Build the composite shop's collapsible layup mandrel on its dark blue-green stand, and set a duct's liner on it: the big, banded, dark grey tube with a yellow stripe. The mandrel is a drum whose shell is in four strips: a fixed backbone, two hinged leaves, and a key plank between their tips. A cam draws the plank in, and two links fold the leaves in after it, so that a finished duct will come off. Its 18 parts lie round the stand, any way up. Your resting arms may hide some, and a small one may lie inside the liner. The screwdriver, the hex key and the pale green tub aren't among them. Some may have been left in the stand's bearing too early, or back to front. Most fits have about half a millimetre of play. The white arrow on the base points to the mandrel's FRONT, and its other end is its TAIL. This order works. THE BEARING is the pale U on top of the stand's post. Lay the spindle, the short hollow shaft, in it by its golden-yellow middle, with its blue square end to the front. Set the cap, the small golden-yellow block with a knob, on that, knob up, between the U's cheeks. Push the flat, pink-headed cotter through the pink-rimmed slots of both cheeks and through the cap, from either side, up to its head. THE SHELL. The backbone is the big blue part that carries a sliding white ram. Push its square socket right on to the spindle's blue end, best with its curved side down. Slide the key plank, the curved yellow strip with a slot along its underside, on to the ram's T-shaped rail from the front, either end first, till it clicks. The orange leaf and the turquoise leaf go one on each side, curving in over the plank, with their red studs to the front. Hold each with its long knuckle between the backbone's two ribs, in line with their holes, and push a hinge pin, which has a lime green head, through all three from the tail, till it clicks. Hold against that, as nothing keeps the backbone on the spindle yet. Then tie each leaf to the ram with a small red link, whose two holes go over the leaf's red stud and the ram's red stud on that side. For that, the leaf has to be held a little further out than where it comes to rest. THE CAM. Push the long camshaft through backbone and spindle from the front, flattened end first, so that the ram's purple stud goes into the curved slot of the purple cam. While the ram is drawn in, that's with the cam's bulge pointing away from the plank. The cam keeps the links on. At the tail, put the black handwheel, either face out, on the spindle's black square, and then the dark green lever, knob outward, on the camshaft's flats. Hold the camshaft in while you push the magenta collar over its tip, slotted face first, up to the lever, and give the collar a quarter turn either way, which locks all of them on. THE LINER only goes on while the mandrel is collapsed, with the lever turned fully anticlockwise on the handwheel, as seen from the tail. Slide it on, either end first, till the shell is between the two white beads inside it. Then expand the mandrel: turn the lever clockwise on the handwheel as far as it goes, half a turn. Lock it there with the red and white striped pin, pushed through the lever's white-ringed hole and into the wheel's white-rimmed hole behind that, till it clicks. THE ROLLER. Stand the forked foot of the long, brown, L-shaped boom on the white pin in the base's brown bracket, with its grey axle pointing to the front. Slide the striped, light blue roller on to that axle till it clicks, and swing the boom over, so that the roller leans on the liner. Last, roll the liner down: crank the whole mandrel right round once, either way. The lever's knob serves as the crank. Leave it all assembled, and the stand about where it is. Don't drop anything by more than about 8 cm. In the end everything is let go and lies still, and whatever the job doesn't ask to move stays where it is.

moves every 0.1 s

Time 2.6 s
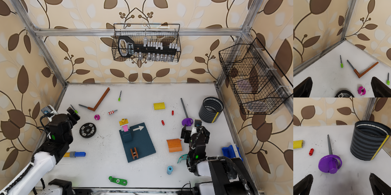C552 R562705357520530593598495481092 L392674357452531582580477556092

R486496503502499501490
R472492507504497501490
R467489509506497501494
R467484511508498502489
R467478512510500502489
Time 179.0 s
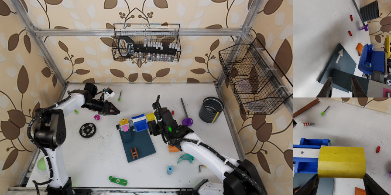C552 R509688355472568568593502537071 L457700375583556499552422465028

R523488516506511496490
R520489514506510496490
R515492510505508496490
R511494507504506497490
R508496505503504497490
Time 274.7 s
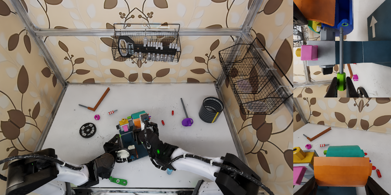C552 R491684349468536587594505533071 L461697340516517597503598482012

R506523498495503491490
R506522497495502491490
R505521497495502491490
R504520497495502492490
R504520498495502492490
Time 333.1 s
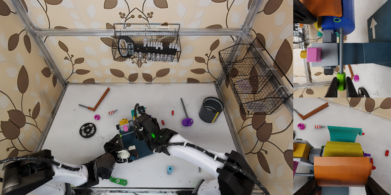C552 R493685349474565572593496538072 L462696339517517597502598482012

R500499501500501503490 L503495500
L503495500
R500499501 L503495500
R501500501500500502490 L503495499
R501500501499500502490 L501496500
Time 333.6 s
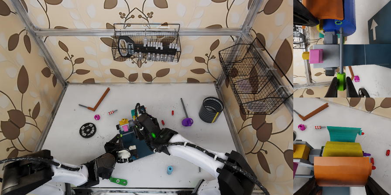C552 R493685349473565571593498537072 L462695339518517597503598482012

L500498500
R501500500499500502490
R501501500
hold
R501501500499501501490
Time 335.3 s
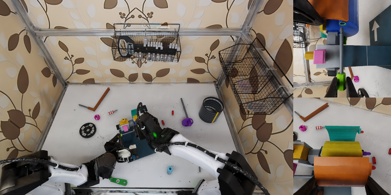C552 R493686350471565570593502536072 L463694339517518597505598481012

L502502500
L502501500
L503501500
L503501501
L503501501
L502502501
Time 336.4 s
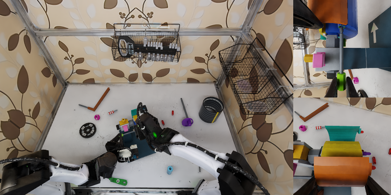C552 R493686350471565570593502536072 L464694339518518597505598481012

hold
L501501501
L501500500
L502499500
L502499501
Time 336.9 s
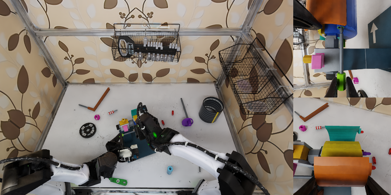C552 R493686350471565570593502536072 L464695339518518597505598480012

L502499501
L502500501
L503500501
L505500502
L505500502
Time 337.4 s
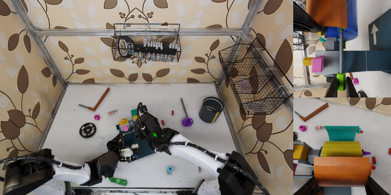C552 R493686350472565570593502536072 L466695340518518597505598481012

L505500502
L505501502
L506501502
L506501502
L504500501
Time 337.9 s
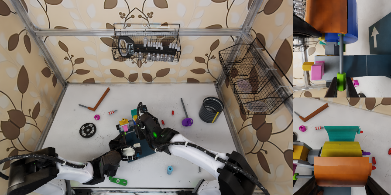C552 R493686350472565570593502536072 L468695341518518597505598481012

L502500500
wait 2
L504500501
L507500502
L510500503
L511501503
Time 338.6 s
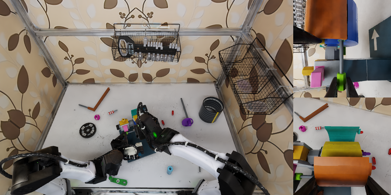C552 R493686350472565571593502536072 L470695342518518597505598481012

L510501503
L510501503501499500490
L509501502
L508501502
L504500502
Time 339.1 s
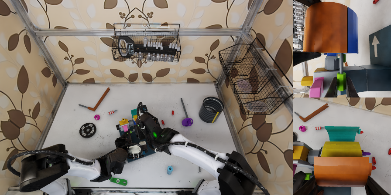C552 R493686350472565571593502536072 L474695344518518597506598481012

L504500501
L505500502
L505500502
L502500501
hold
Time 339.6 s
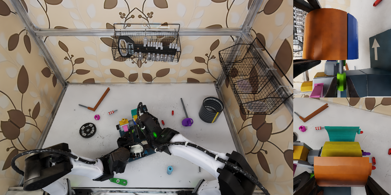C552 R493686350472565571593502536072 L476695344518518597506598481012

hold
hold
L501500500500499501490
L504501501500500500490
L505501502
L505501501
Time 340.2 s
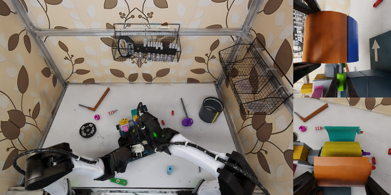C552 R493686350472565571593502536072 L478695345518518597506598481012

R499500499499499501490 L505501501500501499490
R497500498499499502490 L505500501
R496499498499498502490 L507500501500502499490
R495499498499498503490 L509500500500503499490
R495498498499498503490 L511499500500503498490
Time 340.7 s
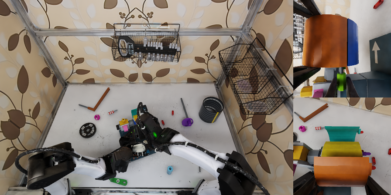C552 R493686350472565571593502536072 L479695345518518597506598481012

R493498497499497503490 L514498500500504498490
R493497497500497504490 L516497501500504497490
R492497497500497504490 L517497500500505497490
R490497496499497504490 L515497500500505497490
R487496496499496505490 L513497499500505497490
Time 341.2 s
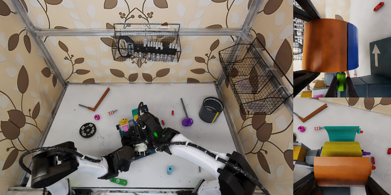C552 R494686350472565571594502535072 L481695346518517597506598481012

R486496495499495505490 L511497498500505497490
R485496495499495506490 L511497498500505497490
R485496495499495506490 L508497499500504498490
R486496495499495506490 L505498499500502499490
R486495495499495506490 L503499499
R486496495499495506490 L501499500500501500490
R489497496499496504490 L499500500500500500490
R492498497500498503490 L497500500
R494498498500499502490 L498500500
R496499498500499501490 L498500500
R497499499500500500490 L498500500
R498500499 L498500500
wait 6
R495499499500499501490 L502500499
R492497497500498503490 L505499498499502499490
R490496497499497504490 L507499499499503499490
R487495496499496506490 L508498499499504498490
R487495496499496505490 L508498499499503498490
R488495496499496505490 L508498499499503498490
R488495496499496505490 L508498500499503498490
R488495496499496505490 L508498500499503498490
R488495496499496505490 L508498499499503498490
R488495496499496505490 L507498499499503498490
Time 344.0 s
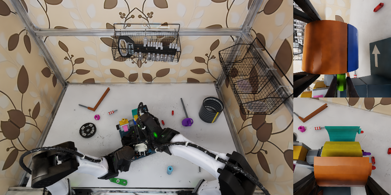C552 R494686350472565571594502535072 L481695346519517597506598481012

R488495497499496505490 L507498500500503498490
R489495497499496505490 L507498500500503498490
R489495498500496505490 L507498500500503498490
R489495498500496505490 L507498500500503498490
R490495498500496505490 L506498500500502498490
R490496498500496505490 L506498500500502498490
R490496498500496505490 L506498500500502498490
R490496498500496504490 L505498500500502498490
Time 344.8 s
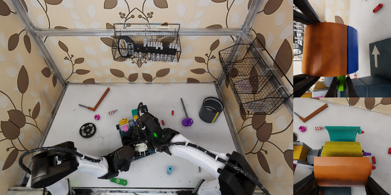C552 R494686350472565571594503535072 L482695346519518597506598481012

R490496498500496504490 L505498499500502498490
R490496498500496504490 L505498499
R490495498500496504490 L505498500
R490496498500496504490 L505498500
R490496498500496504490 L505498500
R490495498500496504490 L505498499
R490495498500496504490 L505498500
R490495498500496504490 L505498500
R493498498500498502490 L502500500500501499490
R497499499500500500490 L499501500500499501490
R497499499 L499501500500500501514
R497499499 L499501500500500500512
R496499499 L499501500500499501510
R498499501 L495501500
R498499501 L496502500
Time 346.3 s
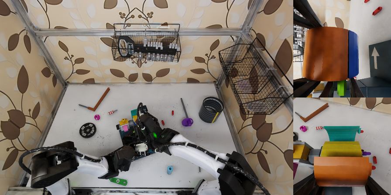C552 R493686349471565570593503535072 L482695346521518596506598480023

R499499501 L495502500
R498499501 L493502499
R498499501 L491501499
R498499501 L489502496500497502500
R499499501 L486502494500497502500
R496498500501500500490 L484501488500497502500
R494497499501499501490 L482500482500497503500
R494497499 L482499476500497503500
R495498500500499500490 L483499474501497504500
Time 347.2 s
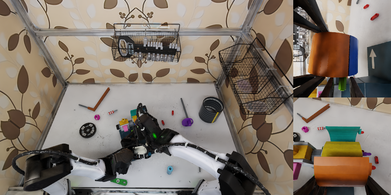C552 R492686349470565570593505536072 L484693341527518595510597479023

R494498500 L478503478501494506500
R493497500500498501490 L471508485501490509500
R493497500 L466511493501488510500
R491497499 L463511498502486511500
R489496498500497502490 L463511502503485511500
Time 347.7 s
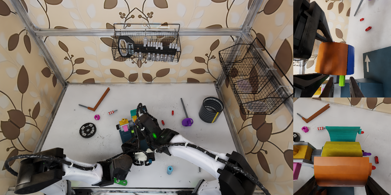C552 R492686349470565570593505535072 L487691335533518593512597477023

R489497498500497502490 L464510503503485511500
R490497498501497502490 L464510503503486511500
R490497498500497502490 L465510503503486511500
R490496498500497502490 L468508503503486509500
R492497499501498500490 L476501504503488507500
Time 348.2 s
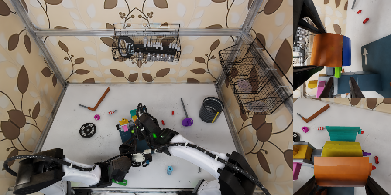C552 R492686349470565570593505535072 L482694335528520594507597477023

R495498500501499499490 L481498504503490504500
R496499500 L485496504503492503500
R497499501501500498490 L489497503503493502500
R499500502 L493499502502495501500
L496499502501497500500
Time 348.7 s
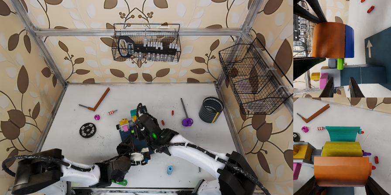C552 R492686349470565570593505535072 L478693335520518596505598481023

hold
hold
hold
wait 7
L502502500
L502501499
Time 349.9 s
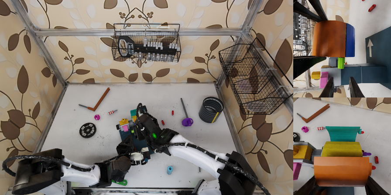C552 R492686349470565570593505535072 L477693336519518597505598481023

hold
hold
hold
R499500502502500497490 L498485497501504494500
R499501503502500496490 L495470495502507489500
R499501503503500495490 L493463494502508486500
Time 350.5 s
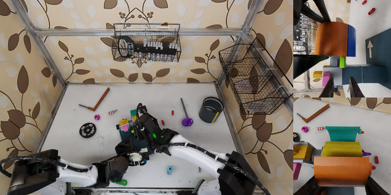C552 R492686349470565570593505535072 L477690334524517596510598481023

R499502504503500496490 L493454492503512483495
R499503505503500496490 L494456490503515483495
R499503505503500496490 L494472493502512489500
R499505505503500496490 L497475492502515490500
R500507505503500496490 L499479490501519491500
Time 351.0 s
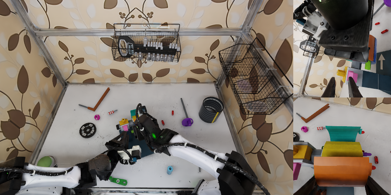C552 R492686349471565570594504535072 L474675332540507591528594481019

R500507505503500496490 L499480489501523492494
R500507505503500496490 L502479487500526492494
R500507505503500496490 L509488489498528496494
R500507505503500496490 L514498490496530500500
R500507505503500496490 L518505495492531503500
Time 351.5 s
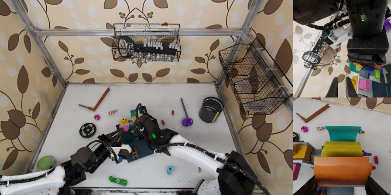C552 R492686349471565570594504535072 L473667332563501578532591473011

R500506505503500496490 L520506498490532505500
R500507505503500496490 L520500503487531504500
R500507505503500496490 L520495507485531504500
R500506505503500496490 L516497512481529504500
R500506505503500496490 L511499516479527504500
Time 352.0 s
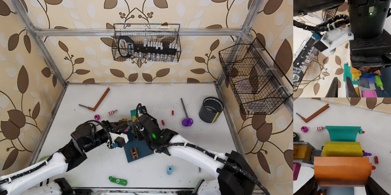C552 R492686349471565570594504535072 L476666341581515557517586452011

R500507505503500496490 L504501519476525502490
R500507505503500496490 L499501521475522501490
R500506505503500496490 L499502509480518500500
R500506505503500496490 L496502509480515499500
R500507505503500496490 L493503513479514498500
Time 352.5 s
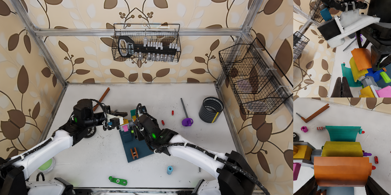C552 R492686349471565570594504535072 L474666353589527536506572431000

R500507505503500496490 L493501516482511498500
R500506505503500496490 L488504521480509497500
R500506505503500496490 L488506519479509497500
R500507505503500496490 L491503515482509497500
R500506505503500496490 L489509517480508496500
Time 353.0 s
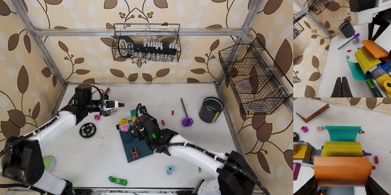C552 R492686349471565570594504535072 L469668367592532525504554416000

R500507505503500496490 L490514516478509496500
R500506505503500496490 L494522518476509496500
R500506505503500496490 L496530516475509497500
R500506505503500496490 L505535504475510498500
R500506505503500496490 L511533498477510498500
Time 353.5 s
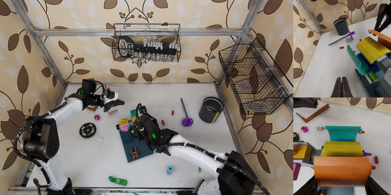C552 R492686349471565570594504535072 L468680377593535510499529404000

R500506505503500496490 L510521493484508498500
R500506505503500496490 L512515491488506498500
R500507505503500496490 L515510490492506498500
R500507505503500496490 L517508492493506498500
R500507505503500496490 L517508494494505498500
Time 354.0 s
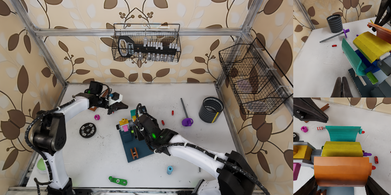C552 R492686349471565570594504535072 L472688376593536501494518402000

R500506505503500496490 L515505495495504498500
R500506505503500496490 L513502496496503498500
R500506505503500496490 L511499497497502498500
R500506505503500496490 L510500497498502498500
R500506505503500496490 L510501497498502498500
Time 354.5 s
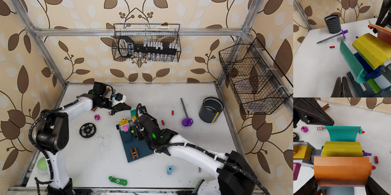C552 R492686349471565570594504535072 L476689376593535499493516402000

R500506505503500496490 L510503496497502499500
R500506505503500496490 L510506495496502499500
R500507505502500496490 L507506495496502500500
R500506505503500496490 L505505496496501500500
R500506505503500496490 L503505496497501500500
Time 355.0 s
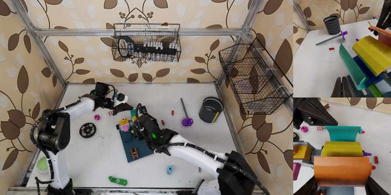C552 R492686349471565570594504535072 L478689375594535498492516402000

R500506505503500496490 L502504496497501500500
R500507505503500496490 L502505496497501500500
R500506505503500496490 L502505495497501500500
R500506505503500496490 L501505495497501500500
R500507505502500496490 L501504496497501500500
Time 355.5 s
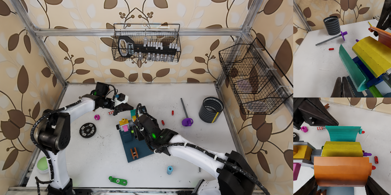C552 R492686349471565570594504535072 L479689375594535498492516402000

R500506505503500496490 L500504497
R500506505503500496490 L500503497
R500507505503500496490 L500501497
R500506505503500496490 L500499498
R500506505503500496490 L500499498
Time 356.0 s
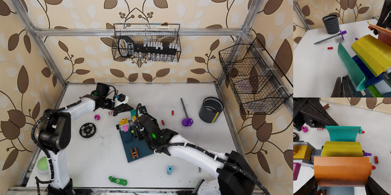C552 R492686349471565570594504535072 L479691375594535497492513401000

R500506505503500496490 L500498499
R500506505503500496490
R500506505503500496490
R500506505503500496490
R500507505502500496490
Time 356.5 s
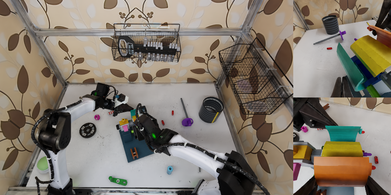C552 R492686349471565570594504535072 L479691374594535496491513401000

R500506505503500496490
R500506505503500496490 L501498499
R500506505503500496490 L501496497
R500506505502500496490 L502495495
R500506505502500496490 L502493493
R500506505503500496490 L503490493
R500506505503500496490 L503486494503499499500
R500506505503500496490 L503481495505499499500
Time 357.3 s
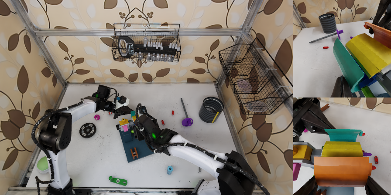C552 R492686349471565570594504535072 L480693371593535494490509401000

R500506505503500496490 L503479495505499499500
R500506505503500496490 L503478495506499499500
R500506505503500496490 L502480494505499499500
R500506505503500496490 L502483494505498499500
R500506505503500496490 L502483495505498499500
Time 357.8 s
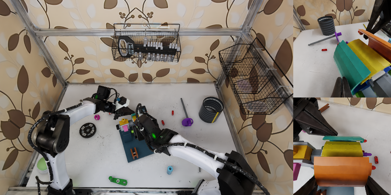C552 R492686349471565570594504535072 L481691368594534494490509401000

R500506505502500496490 L503484495505498500500
R500506505503500496490 L503484495505499500500
R500506505503500496490 L502485497505498500500
R500506505503500496490 L501486498505498500500
R500506505503500496490 L501488499504499500500
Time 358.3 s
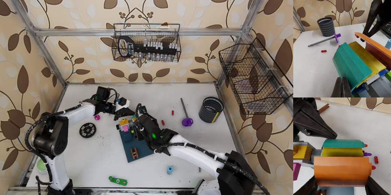C552 R492686349471565570594504535072 L481689367594534494490510401000

R500506505503500496490 L501488499504499501500
R500506505503500496490 L499489501503499501500
R500506505503500496490 L497490503
R500506505503500496490 L490489504503500501500
R500507505502500496490 L484487507
R500506505503500496490 L485487506
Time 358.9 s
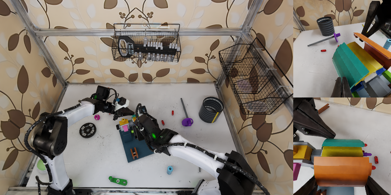C552 R492686349471565570594504535072 L480689367593535494490510401000

R500506505503500496490 L484487506503500499500
R500506505503500496490 L485487505503500499500
R500506505503500496490 L486486505504500498500
R500506505503500496490 L487485506504500498500
R500507505502500496490 L488485505504500498500
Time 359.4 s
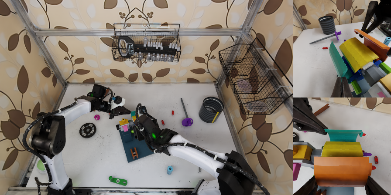C552 R492686349471565570594504535072 L475688368593536495491510401000

R500506505503500496490 L489484506504500498500
R500506505503500496490 L489484505505500498500
R500506505503500496490 L490485505505500498500
R500506505503500496490 L492486505504500498500
R500506505502500496490 L495486504504500498500
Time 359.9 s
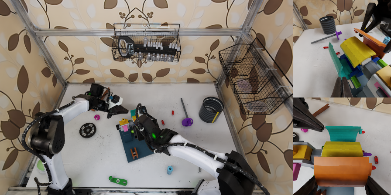C552 R492686349471565570594504535072 L472687368593535495491510401000

R500506505502500496490 L496486504504500498500
R500506505503500496490 L497488504504500499500
R500506505503500496490 L497488505505500499500
R500506505503500496490 L497489504504500499500
R500506505503500496490 L497492502503500499500
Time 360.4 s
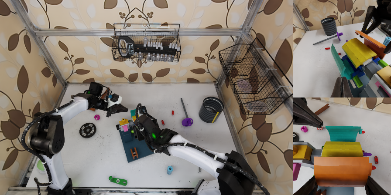C552 R492686349471565570594504535072 L472685370594535496491512401000

R500506505503500496490 L499495500
R500506505502500496490 L500496500
R500506505503500496490 L501497500
R500506505503500496490
R500506505503500496490
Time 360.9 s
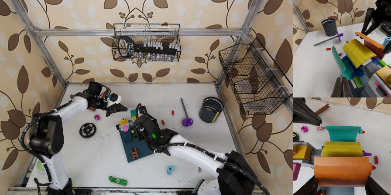C552 R492686349471565570594504535072 L471683370594534496491514401000

R500506505503500496490
R500506505502500496490
R501505503501500497490 L502504509501499500500
R502504502501500498490 L504508518503497499500
R503502502500500499490 L508516520502498500500
R503500501500501500490 L512525519
R503500501500500500515 L515533514497499501500
R503500501500500500515 L518538508495500502500
